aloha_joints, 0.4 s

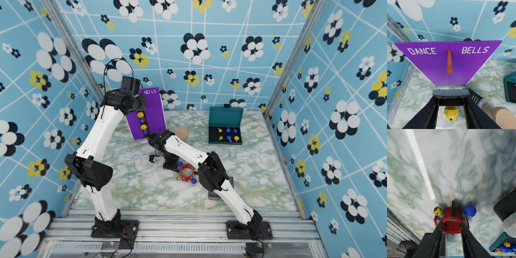R joints 53 141 134 -89 3 -31, 278 51 75, -3 -11 -99, 99 -10 -2, 32. L joints -14 110 126 -60 -17 -17, 497 227 321, 72 12 -69, 17 -99 0, 40. Camera -110 -53 880, 63 1 -78, 1 -100 0
[-0.252, 1.926, 2.201, -1.054, -0.294, -0.304, 0.43, 0.928, 2.459, 2.339, -1.551, 0.049, -0.543, 0.34]

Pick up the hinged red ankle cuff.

[-0.253, 1.925, 2.202, -1.024, -0.297, -0.303, 0.00, 0.928, 2.459, 2.347, -1.547, 0.048, -0.540, 0.34]
